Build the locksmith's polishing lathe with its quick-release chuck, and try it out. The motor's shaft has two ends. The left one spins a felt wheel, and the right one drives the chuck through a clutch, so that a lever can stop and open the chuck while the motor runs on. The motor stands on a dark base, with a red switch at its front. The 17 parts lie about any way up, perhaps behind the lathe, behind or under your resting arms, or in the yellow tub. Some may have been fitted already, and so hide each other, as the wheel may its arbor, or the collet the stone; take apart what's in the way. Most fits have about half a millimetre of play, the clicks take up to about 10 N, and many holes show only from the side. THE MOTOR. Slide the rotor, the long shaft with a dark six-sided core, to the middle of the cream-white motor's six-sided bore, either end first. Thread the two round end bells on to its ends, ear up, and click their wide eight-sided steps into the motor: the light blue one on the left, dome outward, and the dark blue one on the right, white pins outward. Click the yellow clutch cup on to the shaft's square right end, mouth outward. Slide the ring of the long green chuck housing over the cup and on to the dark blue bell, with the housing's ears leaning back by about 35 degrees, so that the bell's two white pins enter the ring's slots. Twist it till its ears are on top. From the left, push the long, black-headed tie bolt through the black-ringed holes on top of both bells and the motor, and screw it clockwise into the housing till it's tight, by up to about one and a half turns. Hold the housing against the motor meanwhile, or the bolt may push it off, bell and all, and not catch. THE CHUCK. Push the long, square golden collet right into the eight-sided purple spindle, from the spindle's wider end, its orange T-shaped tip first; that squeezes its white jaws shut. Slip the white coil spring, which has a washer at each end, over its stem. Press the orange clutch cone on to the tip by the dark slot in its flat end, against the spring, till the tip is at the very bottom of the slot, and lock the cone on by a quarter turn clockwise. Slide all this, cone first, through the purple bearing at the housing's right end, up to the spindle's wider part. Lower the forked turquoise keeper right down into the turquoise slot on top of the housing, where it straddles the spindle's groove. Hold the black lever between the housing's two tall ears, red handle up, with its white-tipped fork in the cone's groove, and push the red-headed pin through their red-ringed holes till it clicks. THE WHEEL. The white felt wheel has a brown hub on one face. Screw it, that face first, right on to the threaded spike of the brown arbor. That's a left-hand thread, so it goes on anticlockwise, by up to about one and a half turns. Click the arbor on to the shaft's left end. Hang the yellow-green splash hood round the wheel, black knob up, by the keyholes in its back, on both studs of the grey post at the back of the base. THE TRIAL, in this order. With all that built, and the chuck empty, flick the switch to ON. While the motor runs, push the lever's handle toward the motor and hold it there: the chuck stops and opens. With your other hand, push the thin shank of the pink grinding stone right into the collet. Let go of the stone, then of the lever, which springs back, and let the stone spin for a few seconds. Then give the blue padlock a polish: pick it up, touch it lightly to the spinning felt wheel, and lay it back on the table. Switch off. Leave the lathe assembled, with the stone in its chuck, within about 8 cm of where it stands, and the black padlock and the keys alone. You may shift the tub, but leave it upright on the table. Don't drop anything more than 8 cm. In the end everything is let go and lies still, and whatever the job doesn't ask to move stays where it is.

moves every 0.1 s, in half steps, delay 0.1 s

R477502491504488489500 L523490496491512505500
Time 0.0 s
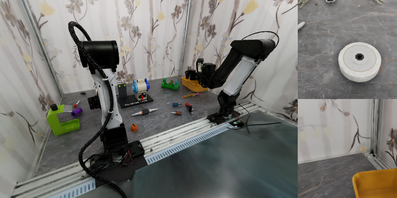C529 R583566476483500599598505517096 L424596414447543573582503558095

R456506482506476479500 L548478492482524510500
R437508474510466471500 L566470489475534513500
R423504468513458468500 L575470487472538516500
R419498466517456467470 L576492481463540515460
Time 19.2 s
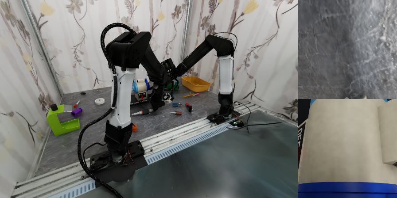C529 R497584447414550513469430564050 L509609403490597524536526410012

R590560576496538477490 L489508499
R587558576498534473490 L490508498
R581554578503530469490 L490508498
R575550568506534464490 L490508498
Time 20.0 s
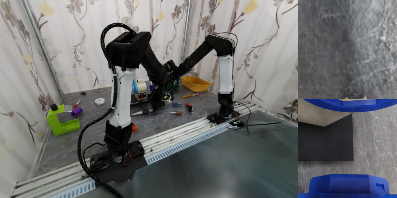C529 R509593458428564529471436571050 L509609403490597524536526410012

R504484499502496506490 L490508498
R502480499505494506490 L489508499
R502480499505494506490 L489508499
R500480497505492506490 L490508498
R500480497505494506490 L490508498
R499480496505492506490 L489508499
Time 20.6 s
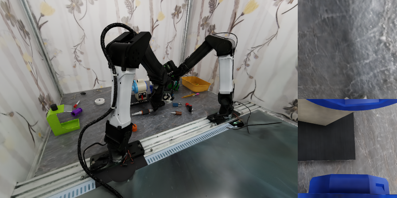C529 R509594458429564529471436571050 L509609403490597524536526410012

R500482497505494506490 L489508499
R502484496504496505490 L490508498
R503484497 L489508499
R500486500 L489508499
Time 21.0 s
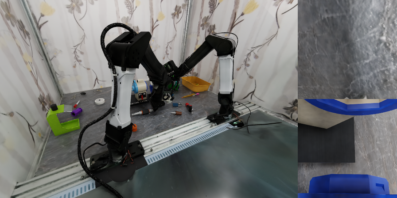C529 R509593457427562528470434569050 L509609403490597524536526410012

R500490503 L489508499
L490508498
R503504500 L490508498
R502504499 L489508499
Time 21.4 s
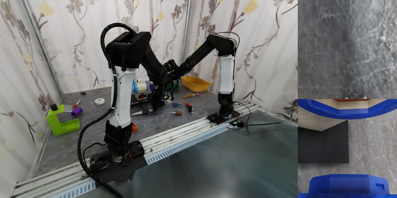C529 R509591458426561528471434569050 L509609403490597524536526410012

L489508499
L490508498
L490508498
L489508499
R512498505490506501490 L489478496
R522490510480512504490 L488448495500500500490
R530486514473516505490 L486424493
R530480508467516507490 L475400489
R525478502462514508490 L471388487507502496490
R519480497465512508490 L466400481
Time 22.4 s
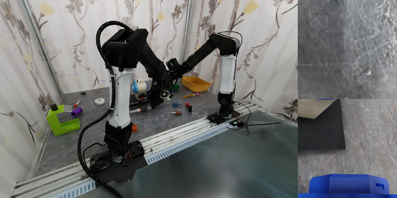C529 R515589461427563527480442579050 L505600402490597524537526411012

R519474497459514511490 L475432482
R520468499456516513490 L488458489
R523460502452518514490 L498472494
R524458504450518515490 L503474497
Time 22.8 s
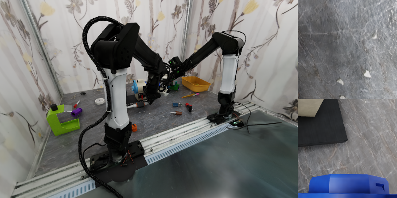C529 R520587462426564522490457590050 L501595400489597523537526411012

R524460501448518515490 L504474502
R525462495445516515490 L505472503
R525464492443516513490 L505474503
R526462491445516515490 L504480502
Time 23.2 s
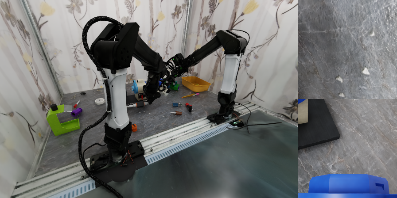C529 R525582464424563516503478597050 L502593400490597524536526410012

R526462491445516515490 L503488500
R526462491445516515490
R525460489443516516490
R525460489443516516490
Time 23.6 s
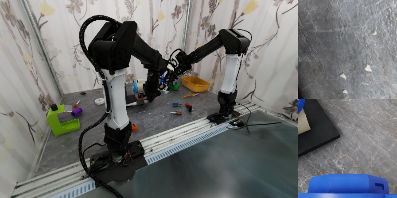C529 R530578466421561511514501599050 L502592400490596525536527411012

R525458487443516516490
R525456487443516516490
R525456487443514516490
R527456488442514517490
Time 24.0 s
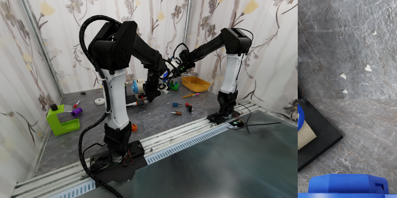C529 R536574467418557506525525594050 L502591400490596525536527411012

R527456488442514517490
R525460487442514517490
R526462484439514517490
R526462484439514517490
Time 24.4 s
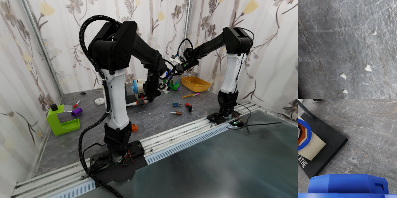C529 R541569469415552503532547582050 L502591400490596525536527411012

R524462485439514517490
R525462487440514519490
R525464487437514518490
R525464487437516518490
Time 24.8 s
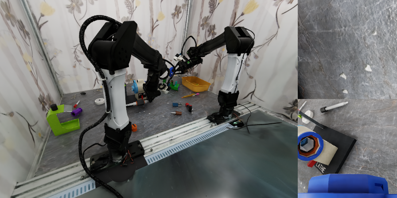C529 R546565469412548501536564568050 L502591400490596525536527411012

R524464488436516520490
R524466488436514520490
R525466489436514520490
R525466492437514521490
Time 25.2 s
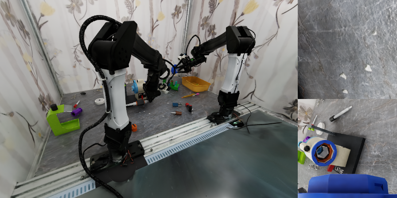C529 R552560471409541501537581545050 L502591400490596525536527411012

R525468489434516521490
R525470489433516522490
R522470492435514523490
R518470493441512520490
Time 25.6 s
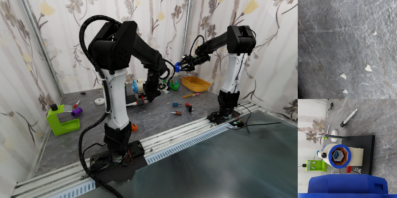C529 R558556471407536503535591521050 L502591400490596525536527411012

R513472494449510519490
R506480492459506516490
R506482492462504516490
R505480493464504517490
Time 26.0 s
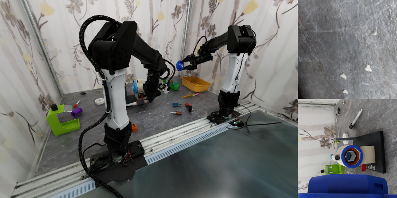C529 R560554471406533503533594506050 L502591400490596525536527411012

R507478496464506517490
R509480498464506517490
R507480496466504515490
R503482495473502515490
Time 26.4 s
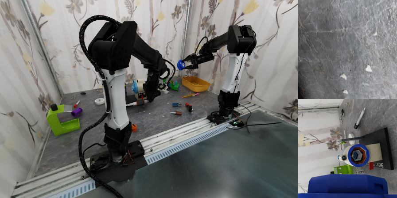C529 R562553472405530505530595494050 L502591400490596525536527411012

R499486496477500514490
R498490494479498512490
R498492494481498511490
R496492495483498511490
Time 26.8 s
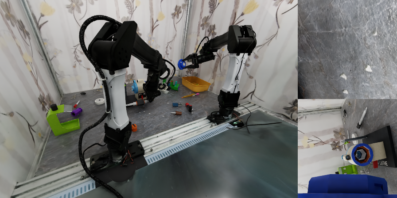C529 R563552471405529504529595491050 L502591400490596525536527411012

R496492495486498512490
R497492497488498510490
R497494497490498506490
R499494496495500504490
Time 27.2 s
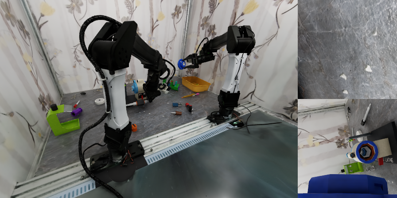C529 R562551471403526502526596486050 L502592400490596525536527411012

R499498496
hold
R500502497
R500502497
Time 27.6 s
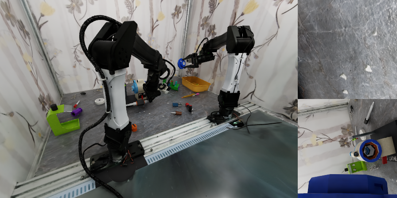C529 R562551471403525502524596485050 L502592400490596525536527411012

R499502496
R499502496
hold
hold
hold
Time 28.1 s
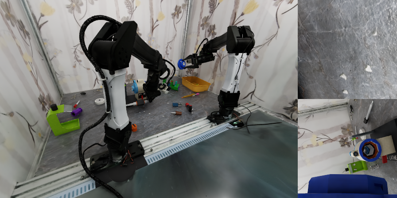C529 R562551471403525502524596484050 L502592400490596525536527411012

hold
hold
hold
hold
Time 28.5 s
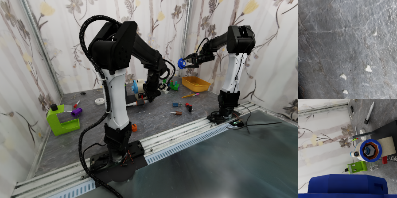C529 R562551471403524502524596485050 L502592400490596525536527411012

L528490508504500502490
L554480515511502504490
L575472521515502506490
L551480512512498508490
L533482527513492510490
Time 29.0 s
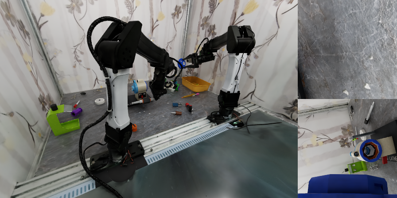C529 R562551471403524502524596485050 L512589403493595530532531410012

L526482541516490513490
L535478557519490513490
L526482544516492513490
L526484546515494511490
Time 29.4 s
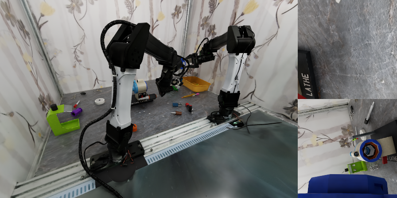C529 R562551471403524502524596485050 L522586412490592538532539414012

L521486553516492513490
L529484569519492513490
L519488551516494513490
L515490552516494513490
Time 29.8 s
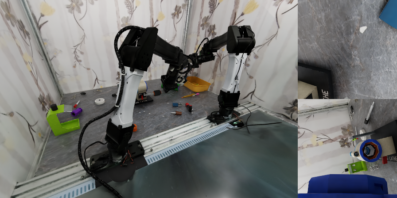C529 R562551471403524502524596485050 L528585422487589544532546417012

L512490561519494513490
L518488578522494513490
L512492561517494512490
L507494565517494512490
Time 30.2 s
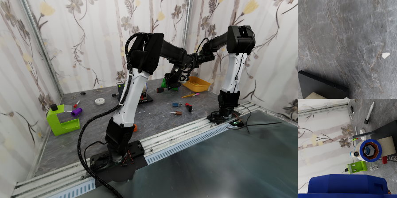C529 R562551471403524502524596485050 L533584431484585550532552421012

L503494573519494513490
L508492587522496513490
L497496568517496512490
L488498570516494513490
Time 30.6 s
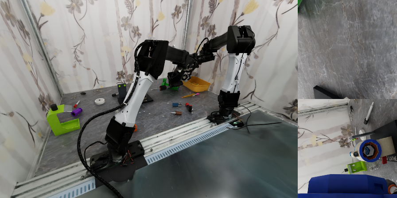C529 R562551471403525502524596485050 L537585441482582555531558424012

L487494578519494513490
L492492587522494510490
L486498571517494512490
L474498556515494511490
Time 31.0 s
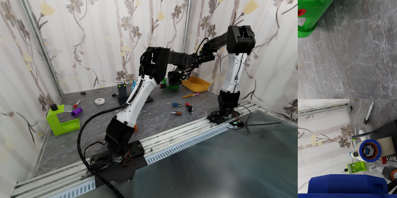C529 R562551471403525502524596485050 L538587453479577560530564429012

L468492545513494510490
L464488538512494508490
L467486538514494507490
L473488536512496505490
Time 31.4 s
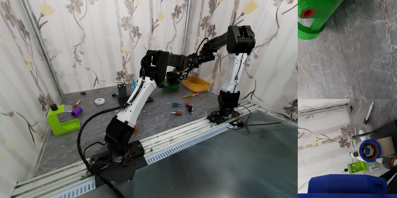C529 R562551471403525502524596485050 L535587458477575562529566430012

L477490532512496505490
L479492528511496504490
L479492528511496504490
L478494526511496504490
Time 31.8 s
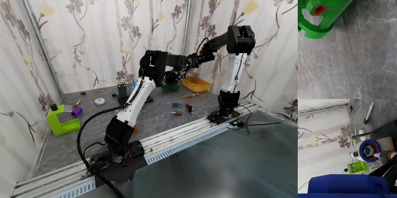C529 R562551471403525502524596485050 L533587461477574563529567432012

L480496522509496505490
L483498517508496506490
L486500512507496505490
L486500509507496505490
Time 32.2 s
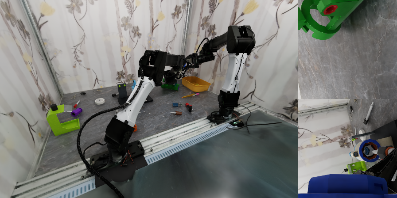C529 R562551471403525502524596485050 L532586462477573564529568433012

L486502509507494505490
L486500509505494506490
L488498507505496503490
L491498508
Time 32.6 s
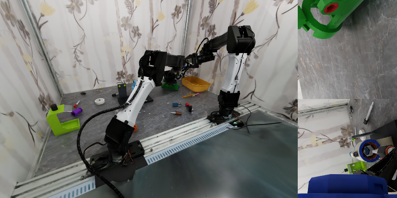C529 R562551471403525502524596485050 L531587463475572565528570434012

L494498505
L497496503
L500496500
hold
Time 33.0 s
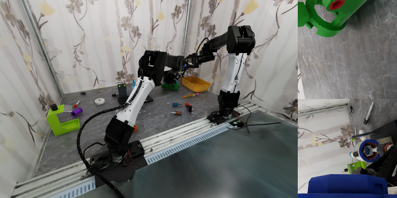C529 R562551471403525502524596485050 L530587464475571566529571435012

hold
hold
L500496497
L502496499
L502494499
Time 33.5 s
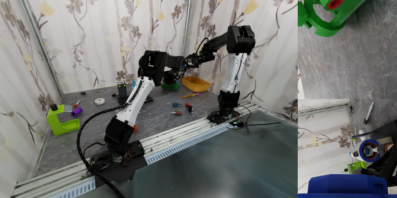C529 R562551471403525502524596485050 L530587464474571566528570435012

L502492499
L502494499
L502494499
L502494499
L503492500
